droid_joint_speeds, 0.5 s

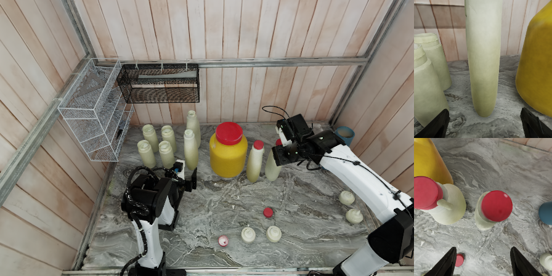R joints 30 94 94 -59 13 9, 372 -143 235, 53 4 -85, 25 -96 10, 64. L joints -8 112 19 87 3 1, 401 235 91, 97 -20 -11, -20 -98 0, 84. Camera -139 101 911, 66 4 -75, 3 -100 -3

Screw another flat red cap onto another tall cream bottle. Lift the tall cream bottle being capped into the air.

[0.19, 0.13, -0.44, 0.01, -0.27, -1.23, 0.39, 0.01, 0.00, 0.00, 0.02, 0.01, 0.00, 0.11]
